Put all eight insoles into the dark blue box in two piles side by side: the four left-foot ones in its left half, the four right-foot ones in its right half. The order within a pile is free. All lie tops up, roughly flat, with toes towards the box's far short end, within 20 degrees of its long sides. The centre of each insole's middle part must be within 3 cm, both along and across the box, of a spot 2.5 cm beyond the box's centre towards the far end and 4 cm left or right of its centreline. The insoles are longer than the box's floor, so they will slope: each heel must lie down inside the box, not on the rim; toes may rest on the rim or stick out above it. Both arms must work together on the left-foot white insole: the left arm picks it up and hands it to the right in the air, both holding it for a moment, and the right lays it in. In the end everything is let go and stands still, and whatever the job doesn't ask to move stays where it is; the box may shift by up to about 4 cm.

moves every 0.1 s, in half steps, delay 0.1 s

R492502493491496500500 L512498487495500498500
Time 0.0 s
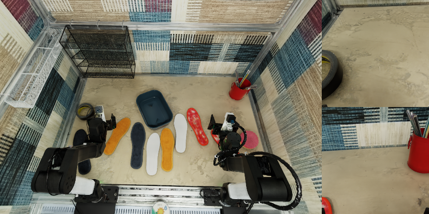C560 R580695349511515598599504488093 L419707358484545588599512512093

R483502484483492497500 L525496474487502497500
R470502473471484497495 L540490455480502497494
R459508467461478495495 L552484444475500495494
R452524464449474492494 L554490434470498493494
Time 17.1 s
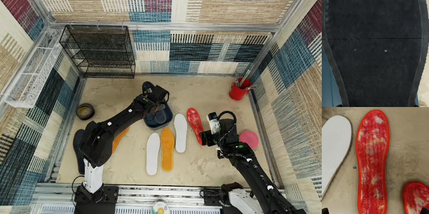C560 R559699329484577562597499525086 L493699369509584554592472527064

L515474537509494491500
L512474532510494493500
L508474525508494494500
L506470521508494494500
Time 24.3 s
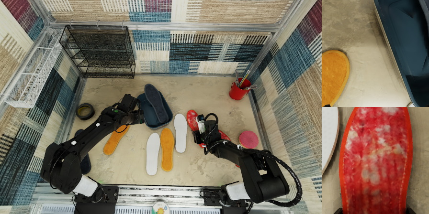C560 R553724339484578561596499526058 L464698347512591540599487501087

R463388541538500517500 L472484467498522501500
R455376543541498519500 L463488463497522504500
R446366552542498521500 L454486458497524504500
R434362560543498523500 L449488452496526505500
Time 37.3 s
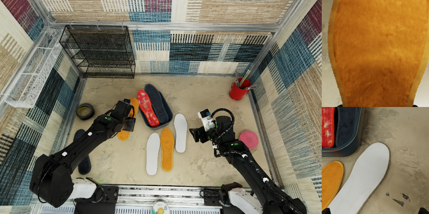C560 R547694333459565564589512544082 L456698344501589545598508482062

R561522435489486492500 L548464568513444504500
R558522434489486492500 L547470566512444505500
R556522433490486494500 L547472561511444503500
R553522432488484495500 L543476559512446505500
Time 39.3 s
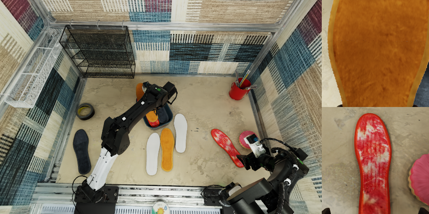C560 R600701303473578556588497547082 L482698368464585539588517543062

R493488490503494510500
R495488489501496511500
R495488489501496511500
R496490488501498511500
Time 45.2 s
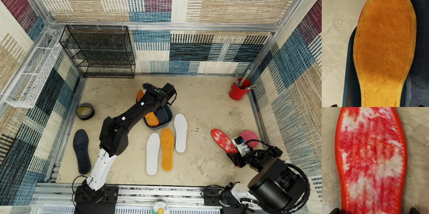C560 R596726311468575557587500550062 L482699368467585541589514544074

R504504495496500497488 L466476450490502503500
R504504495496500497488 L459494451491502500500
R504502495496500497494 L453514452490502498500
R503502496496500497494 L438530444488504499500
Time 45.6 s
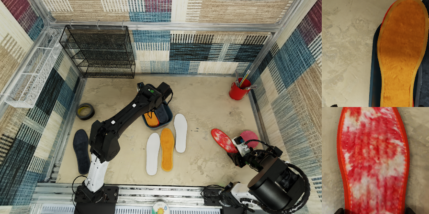C560 R596726311468575557587500550057 L476691360467586540589514543074

R503502496496500497494 L436524450493504495500
R503502496496500497504 L440518457496504493508
R504502495 L445518458497506490508
R499488498502500499500 L447522458495508491508
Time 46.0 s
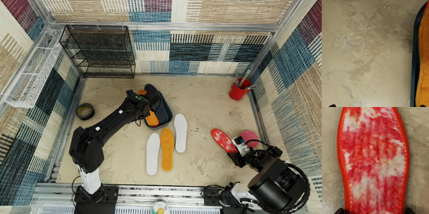C560 R596726311468575557587500550057 L463692350468588535589515543079

R496474500505500502500 L444526457494508492500
R489444505512502505500 L445526458495508494507
R481418512521500510500 L448524459495508494505
R479420515522500511500 L465524471494508496500
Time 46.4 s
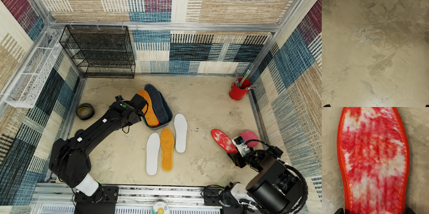C560 R595724310469576557587498550057 L452693342472590534590512542088

R472410523527500518500 L471524474494508496500
R466400531531500520500 L472526476494506496500
R462384540535500520500 L463528467492506497500
R452380547537502519500 L453524461494506496500
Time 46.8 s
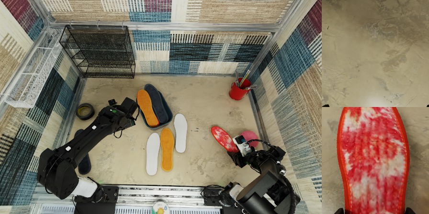C560 R592716311467571563587497549057 L446693337475591533590510542089

R440386551533500521500 L450524458493508495500
R449410542526502520500 L463524467494508496500
R446428543522502520500 L462524465491508496500
R441436548521504519500 L458528461491510496500
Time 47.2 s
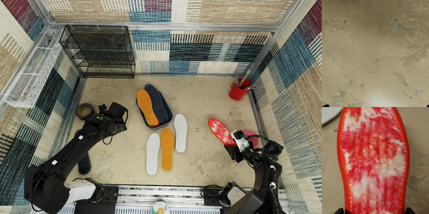C560 R585704316465563569587495549057 L437693330477592533591508542089

R427442555520504512500 L441530451489508497500
R432448560518508509500 L440526448490510494500
R439454565514512506500 L443524450490512494500
R445460568513516504500 L442528449488512495500
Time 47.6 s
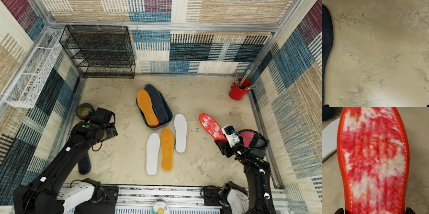C560 R572700321460559570586497551057 L427694323480593531590505542089

R448460569515518503500 L443530446487514496500
R447460572515518503500 L444530443484514495500
R447460572517518503500 L446530442485516492500
R444454576517516503500 L447530444485518492500
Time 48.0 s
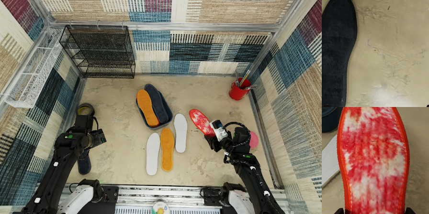C560 R560701328462561570587497550057 L415694315482594530590503544089

R443444578521516503500 L449530443485520492500
R441432586524516503500 L452530446486522489500
R436424591527516504500 L456530448486522489500
R434422590528514506500 L458530454487524488500
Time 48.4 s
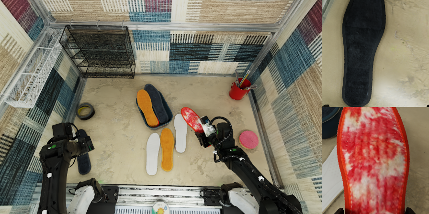C560 R550704334467565569588494548057 L403695305484595526589502545089

R430426587527512509500 L470528464490524489500
R429428586525512510500 L478526471492524488500
R426432583525512510500 L495524485493522490500
R421432583523510511500 L504524495495520491500
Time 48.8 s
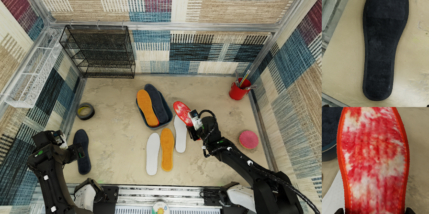C560 R539703342471564571589490545057 L395696298487596524590502543089

R420434581523510511500 L512522505495516491500
R420436581522510511500 L512522505498512492500
R418440578522508513500 L510522506496508493500
R417444576520508512500 L509522504496506493500
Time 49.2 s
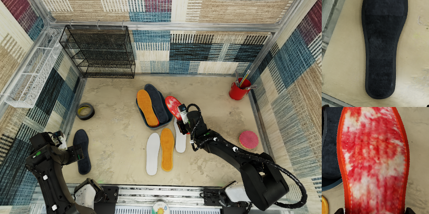C560 R527702351475564573589487543057 L395696298489597523592501538089

R417448576520508512500 L507518505496504493500
R415448575518508513500 L503510505
R416452572518506513500 L501502506
R422454567515506512500 L500500504
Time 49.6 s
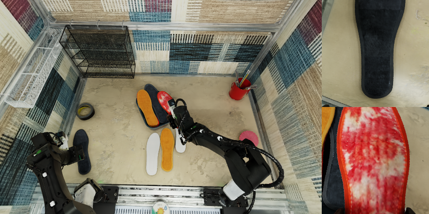C560 R516703359477562575590484540057 L396699297493597521593499537089

R440456553515506512500
R447458545513504512500
R453460540511504512500
R453460540511504512500
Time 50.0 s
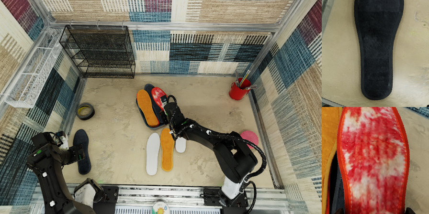C560 R508703365479560577591483538057 L396699298493597522593499536089

R456460536510502511500
R465460529510502511500
R469460527510500511500
R470462524508500512500
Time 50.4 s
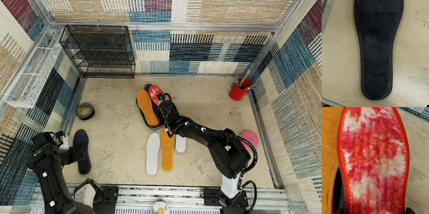C560 R504703368480560578591482537057 L396699298493597522593499536089

R466462526508500512500
R464462527509500513500
R464462527509500513500
R469462523508500512500
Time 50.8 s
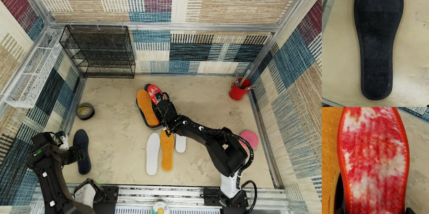C560 R502703370480560578591482537057 L396699298493597522593499536089

R473462523510500511500
R478460518511500512500
R478460518509500513500
R480460517509500513500
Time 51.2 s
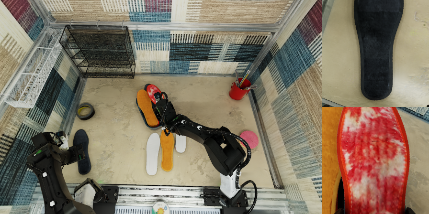C560 R501704370481560578591482536057 L396699298493597522593499536089

R478460518509500513500
R481464516508500512500
R485472510507498510500
R489484505505498506500
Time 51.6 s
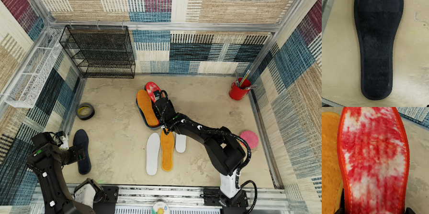C560 R499700372480557579592484535057 L396699298493597522593499536089

R493492504
R496496500
hold
hold
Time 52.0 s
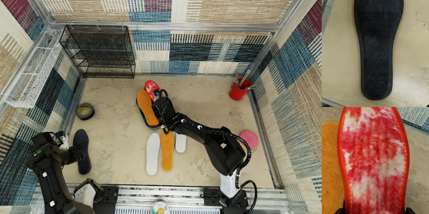C560 R498698373478555580592485535057 L396699298493597522593499536089

hold
hold
R502502499
R502504499
R502504499
R502502499
R502504499
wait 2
R502502499
R502502499
R502504499
R502504499
R502518499 L497518508
R502532499 L493538517502502499500
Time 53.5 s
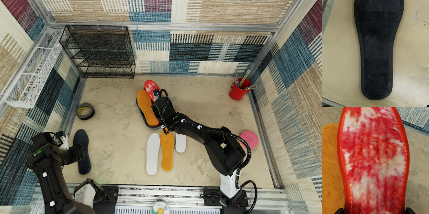C560 R498698373477555580592486536057 L396699298493597522593499536089

R502550499 L489560526
R502562499 L482572536
R500556500 L478572545507502505500
R499540503 L474566549510502506500
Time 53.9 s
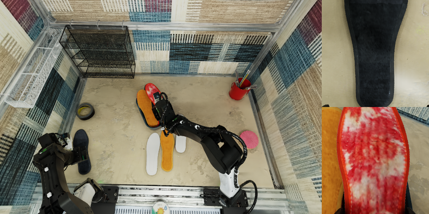C560 R498706372478557579592485536057 L397709299496598518594497535089

R496518506 L474542542513500507500
R496506506 L475534540513500509500
R498506505 L478530536513500507500
R499510503 L483532529509500504500
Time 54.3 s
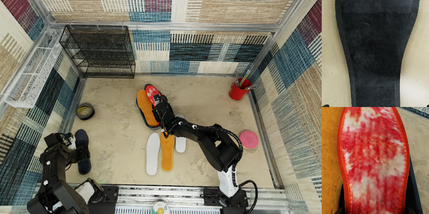C560 R498709372478556580592485536057 L395718303495598520594498535089

R501512502 L486530525506500504500
R501512502 L487524522507500505500
R501508502 L489520522507502505500
R501506502 L490516516506500504500
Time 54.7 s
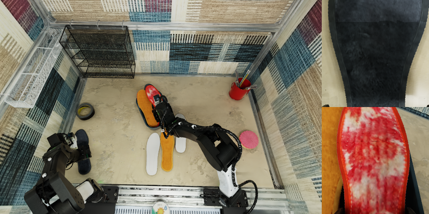C560 R498710373478555580592486536057 L394722305495598521594498534089

R502506499499500498514 L491514513
R502504499499500498512 L491516513
R502502499499500498508 L492514511
L494512510
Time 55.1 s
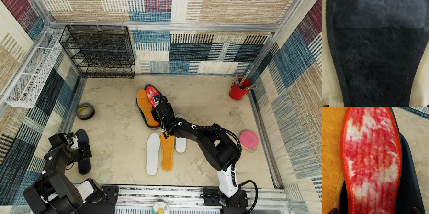C560 R498710373478555580592486536068 L393725306494597522594498534089

R502500499 L496510509
L495508507
L496508506
L498506505
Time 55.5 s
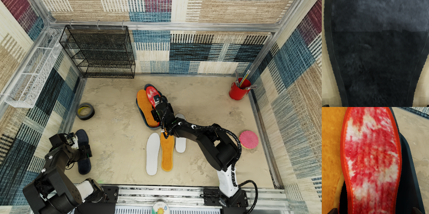C560 R498710373478555580592485536068 L393726307493597522594498534089

L497506504
L499506503
L499506503
L499506503
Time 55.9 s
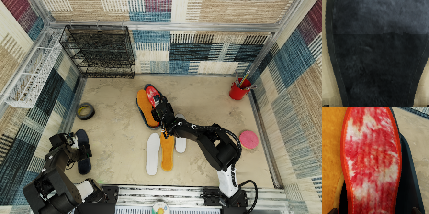C560 R498710373478555580592485536068 L393726307493597523594499534089

L501506502
L500506500
L500506500
L500506500
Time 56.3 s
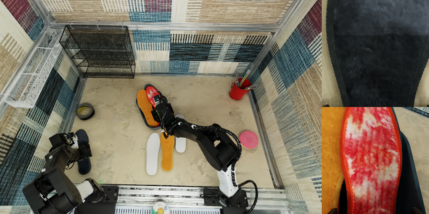C560 R498711372478556580592485536068 L392726307493597523594499534089

R499496503 L500506500
R501478497 L500506500500500500494
R503460492 L500506500500500500494
R504434478501502502500 L502506499499500498488
R505404466503504505500 L502506499499500498488
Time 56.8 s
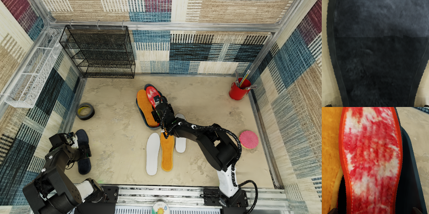C560 R499711371479558579592484536068 L392726307492597524594499534082

R503400467504504507500 L503506496499500498488
R507418452501508506500 L504506495497500499488
R514448435494512505500 L504506494497500499488
R520476416488514504500 L505506493496500497488
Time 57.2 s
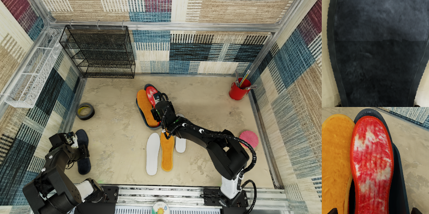C560 R499698367478556580592485535068 L392726308492597525594499534066

R520486407488518504500 L505506493496500497488
R522490408489522505500 L505504493496500497494
R523494409490524507500 L505504493496500497494
R526498410490524507500 L504504491496500497494
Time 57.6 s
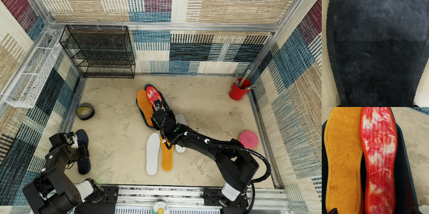C560 R500697352482561577594487532068 L392726308492597525594499534064

R529498411490526507500 L504504491496500497504
R527498412490526507500 L508490494500500500500
R529498411490528507500 L512476496503500501500
R531500415490528507500 L516448501509500504500
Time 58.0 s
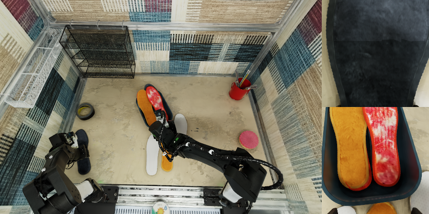C560 R501698338487565575596490526068 L392726308492597525594499534064

R532500417489528505500 L518420509518500509500
R532500439493524504500 L511424512518500509500
R533500445495522503500 L511418517518498509500
R533500450495520503500 L513412520520496508500
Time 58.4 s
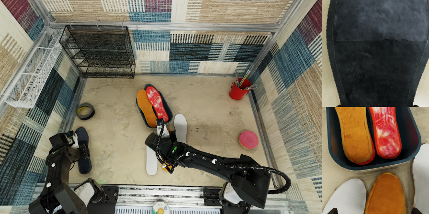C560 R502698326491569572598493518068 L396718308490595531594499533064

R531498442495520503500 L517398525524496512500
R526494458497516504500 L509414522522496511500
R527496452497518504500 L517420525519494511500
R531498446496520502500 L526424529516494510500
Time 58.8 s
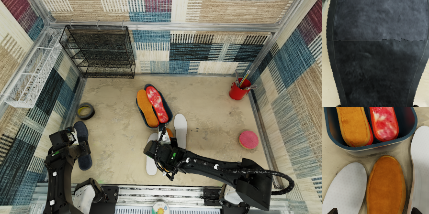C560 R503699318494571570599495513068 L399707311486591539595500532064

R528498445496518502500 L527424531516494510500
R532498434496520500500 L531422538519490511500
R535496428495524503500 L534428541517486511500
R534496422495524503500 L549440547514486511500
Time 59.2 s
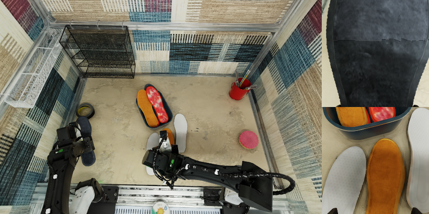C560 R504701309497574567600496508068 L406700315484589543595502530064

R532492423495526503500 L549448551514484511500
R532488439497526504500 L546458555512480510500
R528484450499524503500 L547460557512478510500
R526486471501520502500 L549460560513478509500
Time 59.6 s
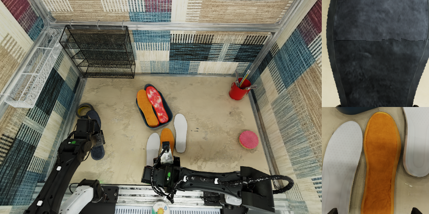C560 R506702296501577564600498502068 L418697322481588543596507529064

R523486488503514501500 L549460560513480509500
R518488500504510498500 L551460560513480507500
R513488503504506498500 L551460561513482507500
R511488503504506498500 L555462559513484507500
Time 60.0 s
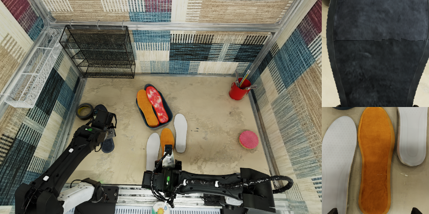C560 R508701294503578563600499496068 L429696330476588542594511532064

R510488502504504498500 L556464557513484507500
R508488503 L556466557510486506500
R506490504 L556468557510486506500
R504492503 L556470557508488507500
